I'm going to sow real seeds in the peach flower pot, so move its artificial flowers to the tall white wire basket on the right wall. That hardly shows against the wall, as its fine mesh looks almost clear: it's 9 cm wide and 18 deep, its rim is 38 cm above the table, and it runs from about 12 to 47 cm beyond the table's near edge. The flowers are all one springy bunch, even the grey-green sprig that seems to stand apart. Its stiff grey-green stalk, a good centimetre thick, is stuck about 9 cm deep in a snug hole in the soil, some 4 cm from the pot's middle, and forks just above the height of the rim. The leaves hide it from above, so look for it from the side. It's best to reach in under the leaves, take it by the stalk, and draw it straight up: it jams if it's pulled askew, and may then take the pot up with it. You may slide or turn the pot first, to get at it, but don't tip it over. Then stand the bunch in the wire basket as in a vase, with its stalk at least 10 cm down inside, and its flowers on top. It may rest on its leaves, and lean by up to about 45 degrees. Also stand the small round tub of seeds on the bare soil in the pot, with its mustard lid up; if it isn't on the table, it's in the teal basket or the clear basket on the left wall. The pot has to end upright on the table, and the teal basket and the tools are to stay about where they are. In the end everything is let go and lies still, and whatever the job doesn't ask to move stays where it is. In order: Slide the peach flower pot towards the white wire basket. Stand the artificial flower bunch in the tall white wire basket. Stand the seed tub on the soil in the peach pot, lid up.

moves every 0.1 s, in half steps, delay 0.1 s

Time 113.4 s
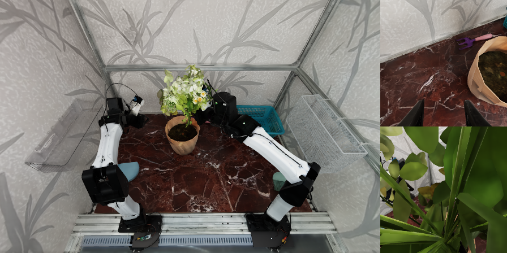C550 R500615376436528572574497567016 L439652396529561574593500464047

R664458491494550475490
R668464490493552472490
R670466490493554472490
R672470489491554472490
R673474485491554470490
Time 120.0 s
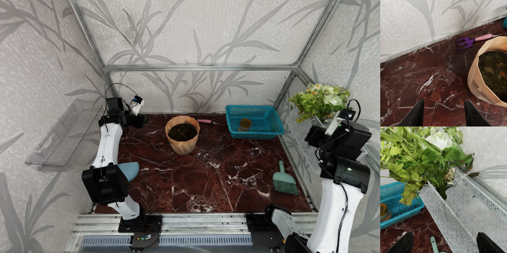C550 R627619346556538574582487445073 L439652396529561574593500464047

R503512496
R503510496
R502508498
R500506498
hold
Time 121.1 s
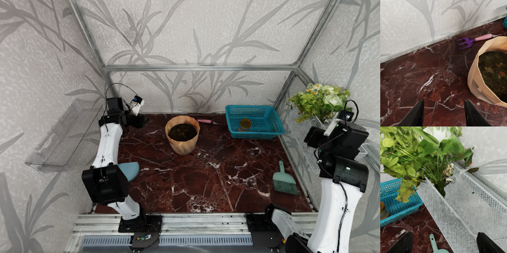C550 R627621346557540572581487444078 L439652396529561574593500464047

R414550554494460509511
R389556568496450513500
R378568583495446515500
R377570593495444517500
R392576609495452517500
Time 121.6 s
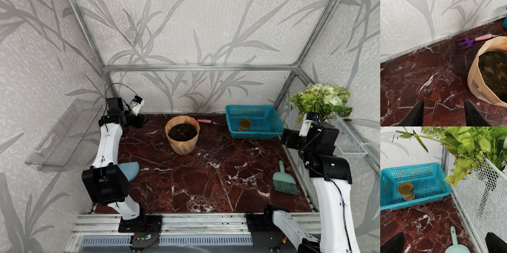C550 R607635356531550581595489470093 L439652396529561574593500464047

R406582624493456517500
R428590636491466515500
R444588641494472513500
R461582644496480511500
R473578646497484508500
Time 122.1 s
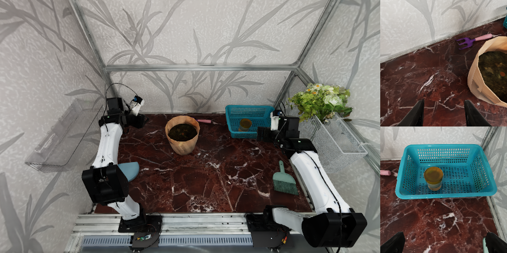C550 R593659378509565576600495492093 L439652396529561574593500464047

R480574641497486506500
R484558639499488504500
R487526613506490503500
R491508588510492502500
R493488552510492502500
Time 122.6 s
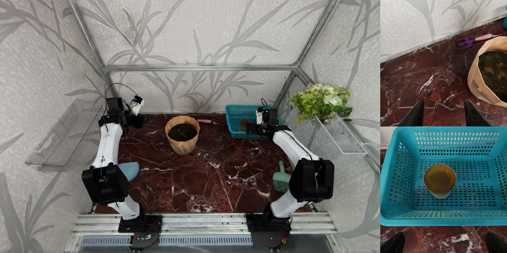C550 R591680401504573568600497497093 L439652396529561574593500464047

R494480534510492502500
R494478523510492502500
R495480519508494501500
R495484517506494501500
R495484515506494501500
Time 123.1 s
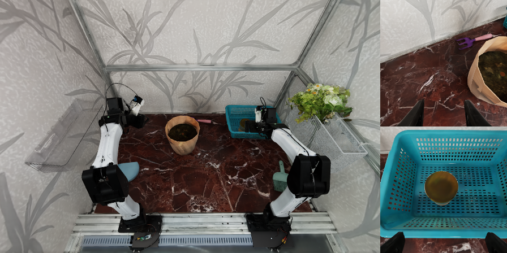C550 R590679404503572569600498498093 L439652396529561574593500464047

R496488513506496501500
R496494510
R497500506
hold
hold
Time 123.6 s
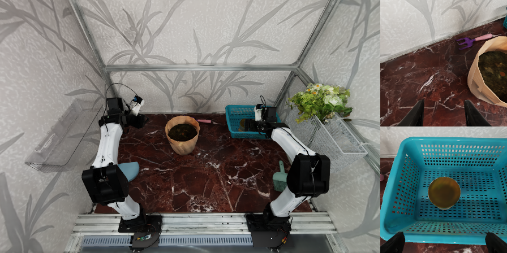C550 R589678406501570571600498500093 L439652396529561574593500464047

hold
hold
R502518514
R501536529
R500558545
R501568553
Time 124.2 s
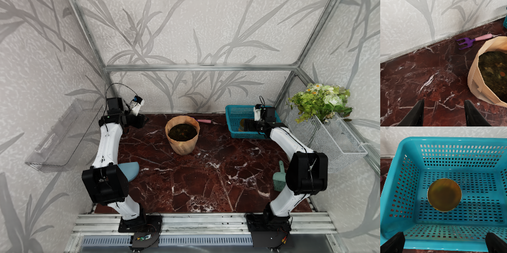C550 R589681409501570571600498500093 L439652396529561574593500464047

R501542541
R501530543
R500524547506500501500
R501530555506500501500
R500542549
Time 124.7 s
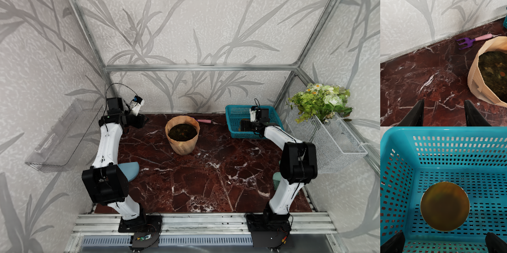C550 R589692417501571571600498501093 L439652396529561574593500464047

R499532528
R500522524
R500512524
R499514528
R501518518
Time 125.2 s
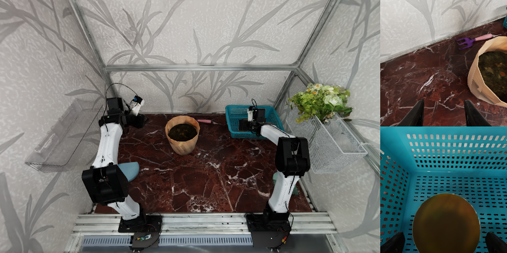C550 R589698424501570571600498501093 L439652396529561574593500464047

R500520514
R500516512
R500514514
R502514514
R500518512
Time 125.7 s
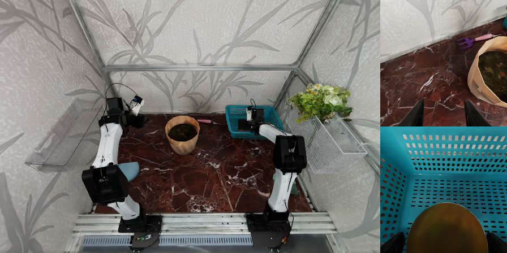C550 R589701427501570571600498501093 L439652396529561574593500464047

R500516510
R501512504
R500508502
R500504500
R500506500
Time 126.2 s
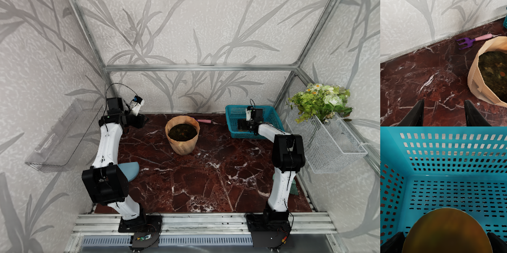C550 R589702429501570571600498501093 L439652396529561574593500464047

R500506500
R500506500
R500504500
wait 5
R502502498500500500491
R500502498500500500491
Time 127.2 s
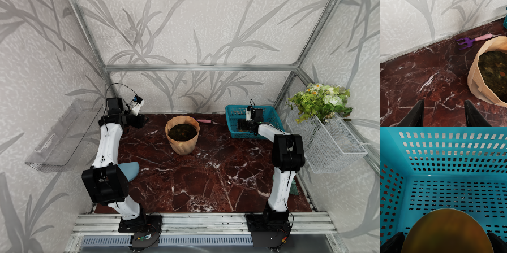C550 R589703429501570571600498501092 L439652396529561574593500464047

R500502498500500500482
R500502498500500500482
R500502498500500500482
R500502498500500500482
R500502498500500500491
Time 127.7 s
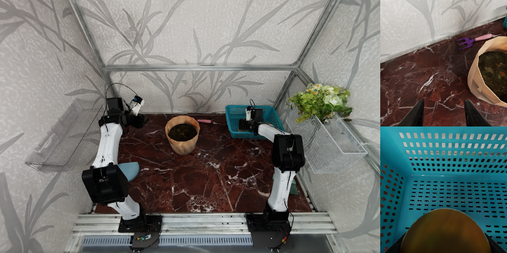C550 R589703429501570571600498501076 L439652396529561574593500464047

R500502498500500500491
R500502498500500500491
hold
hold
hold
R497476495
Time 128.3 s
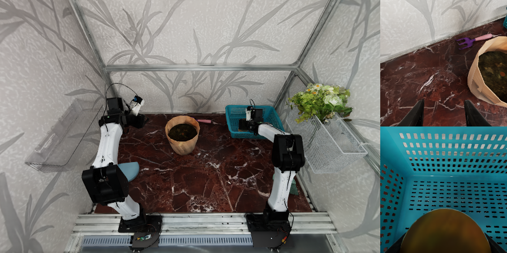C550 R589703429501570572600498501076 L439652396529561574593500464047

R493450493
R488412490
R484374485
R484340485
R485350493510500500490
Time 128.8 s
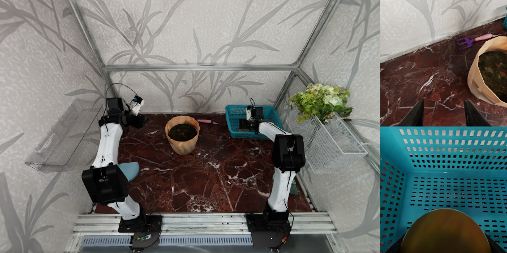C550 R588699427500574567600499501076 L439652396529561574593500464047

R483344491510500500490
R486368487506502499490
R487378484
R491402484506504499490
R496424485506504499490
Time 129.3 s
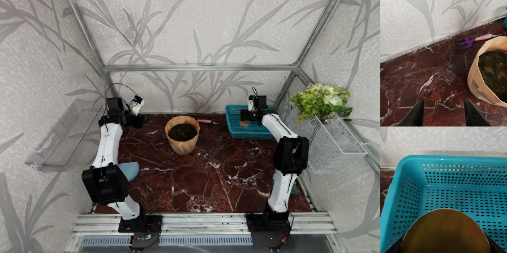C550 R585681428499572569600499502076 L439652396529561574593500464047

R502440488506504499490
R503440492509504497490
R503436496511504498490
R502434500513504498490
R502436500514504498490
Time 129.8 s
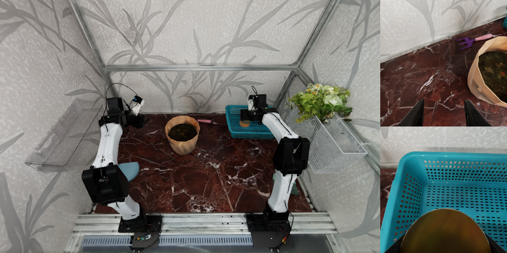C550 R585679426500574567600499502076 L439652396529561574593500464047

R500448500512502500490
R498472500506500499490
R497496504
R499514504
R500518502
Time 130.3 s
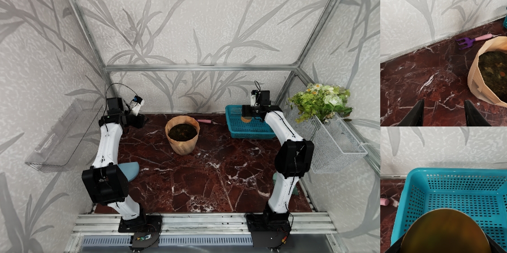C550 R585670426501569572600498500076 L439652396529561574593500464047

R500518502
R500518502
R500518502
R500516502
R500516502
R500516502
R500512500
R500506500
hold
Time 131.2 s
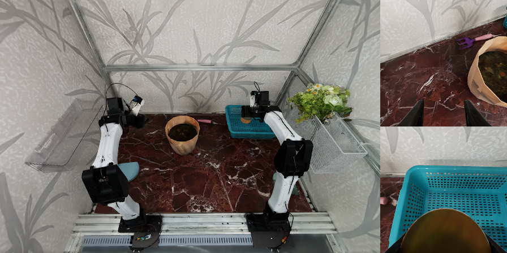C550 R585672426501570571600498501076 L439652396529561574593500464047

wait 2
R473488493502494500490
R447476489504488501490
R402456477506478501490
R370434468510470502490
R351410460513466504490
R347384458517464505490
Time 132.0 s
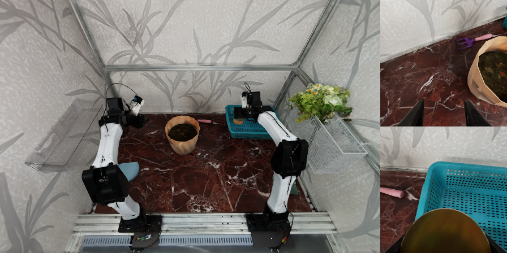C550 R570672424493572569599498512076 L439652396529561574593500464047

R351368458521466506490
R354366455521466508490
R355384449517466507490
R357404445511466506490
R358436441508466503490
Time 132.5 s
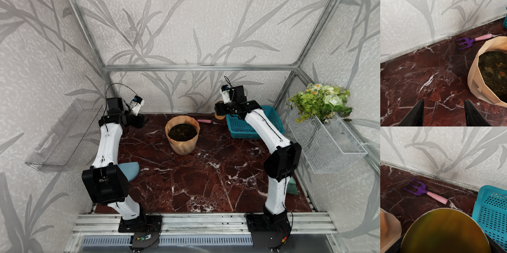C550 R537652416474563573594498535076 L439652396529561574593500464047

R359468444502466500490
R362502440496466497490
R364516438494468497490
R377516438494470499490
R386506440496472499490
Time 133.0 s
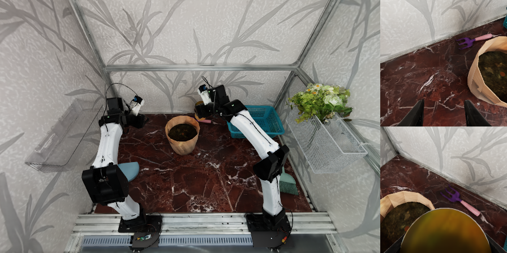C550 R508646403457561567583497555076 L439652396529561574593500464047

R408498444500476502490
R424498446500480502490
R444522458496486499490
R454546472494488497490
R469572493491494494490
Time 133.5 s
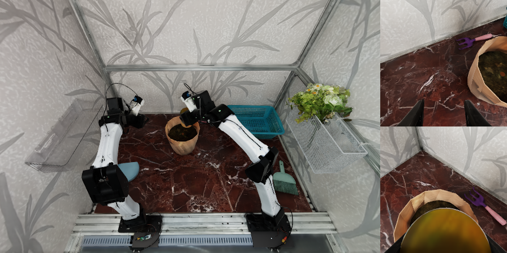C550 R490647392449562559574497567076 L439652396529561574593500464047

R479590506489496492490
R482586513491498494490
R484584513491498494490
R486566512
R488550510
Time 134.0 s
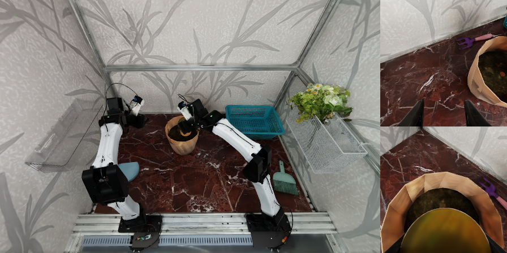C550 R488665391453571553573497568076 L439652396529561574593500464047

R491536507
R491528507503498505490
R491506505505498507490
R493496503503498507490
R498494498
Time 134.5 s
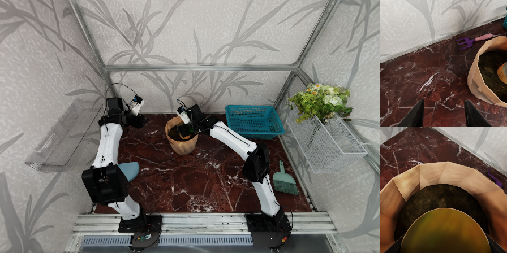C550 R487673393454571552573497568076 L439652396529561574593500464047

R501496496
R501494496
R501496496
R501496494
R503496494
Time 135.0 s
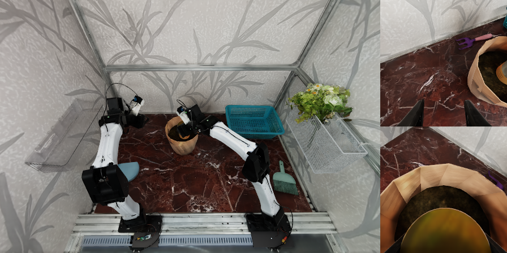C550 R486673393452571553573498569076 L439652396529561574593500464047

R503494494
R503496494
R503496494
R503496494
R503496494
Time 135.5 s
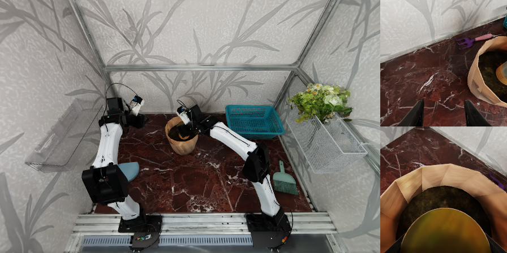C550 R486673393452570552572498569076 L439652396529561574593500464047

R503496496
R504496499
R502496500
R502496500
R500496502
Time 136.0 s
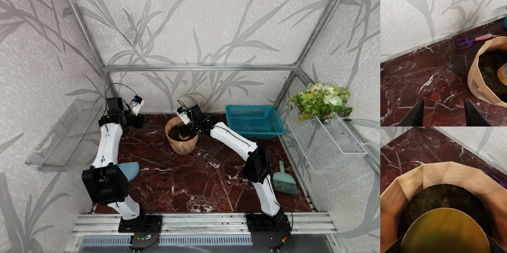C550 R486673392452571551572499569076 L439652396529561574593500464047

R502496502
R500496502502502500514
R500496502502502500510
R500496502502502500506
R501502504
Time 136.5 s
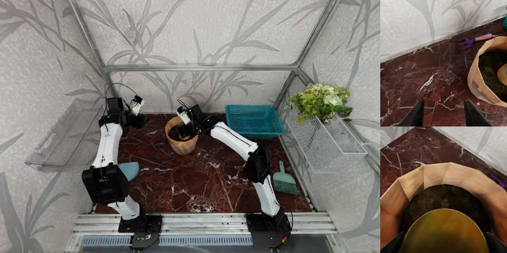C550 R486672392451571552572499569086 L439652396529561574593500464047

R499506504
R499508504
R499508504
R499508504500500500509
R499508504500500500509
R500508502500500498506
R498506502
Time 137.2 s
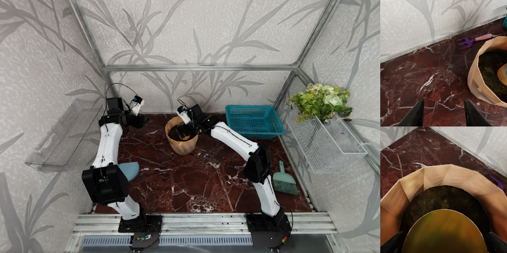C550 R486671392451570552572499569093 L439652396529561574593500464047

R500506502
R500506502
R515490486
R527476470
R550452448
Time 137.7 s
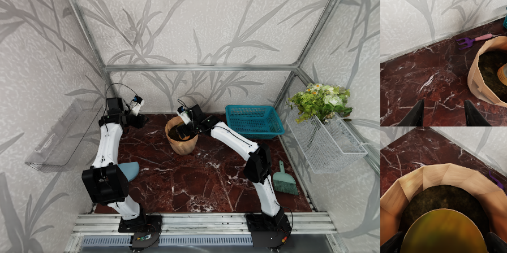C550 R487672391452571552572499569093 L439652396529561574593500464047

R562418433
R569398427505500505500
R572400425
R562430433
R552458444
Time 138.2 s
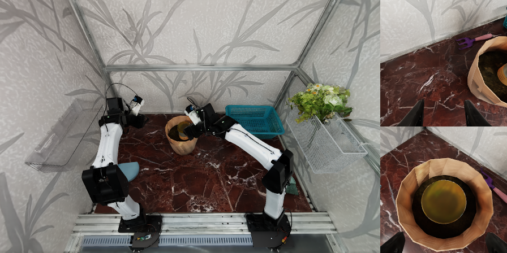C550 R498657379450568554572498569093 L439652396529561574593500464047

R535492463493500493500
R522510477491500492500
R515516486493500493500
R510514488495500495500
R508510489495500495500
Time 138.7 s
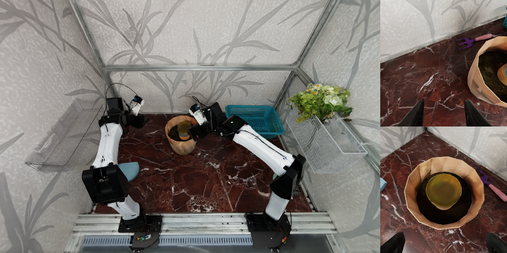C550 R502653375450568554572498569093 L439652396529561574593500464047

R508506491
R507500493
R505496495
R502494498
R500492498
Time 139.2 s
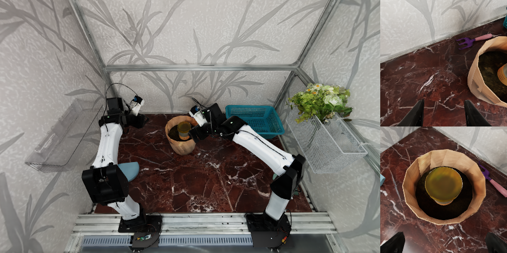C550 R504655374452571552572498569093 L439652396529561574593500464047

R500490500
R500490500
R500490500
R498492502
R498494502
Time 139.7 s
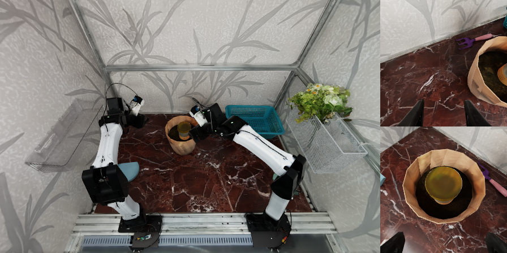C550 R504654373452571552572498569093 L439652396529561574593500464047

R498496502
hold
hold
hold
hold
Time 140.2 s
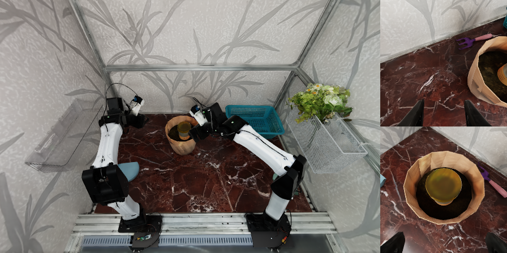C550 R504653374452570552572498569093 L439652396529561574593500464047

hold
hold
hold
hold
hold
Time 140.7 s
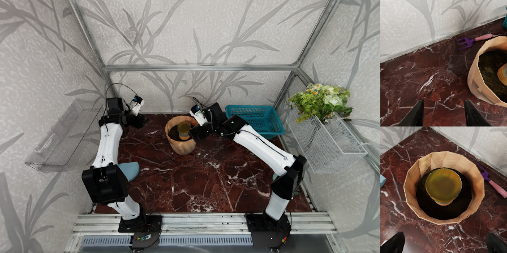C550 R504653374452570552572498569093 L439652396529561574593500464047

hold
hold
hold
hold
hold
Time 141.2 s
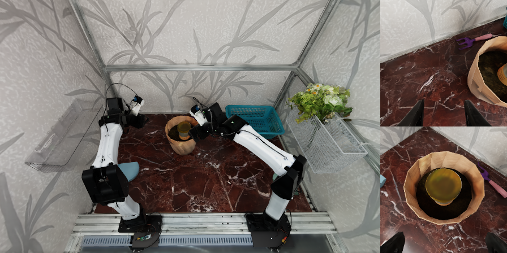C550 R504653374452570552572498569093 L439652396529561574593500464047

done
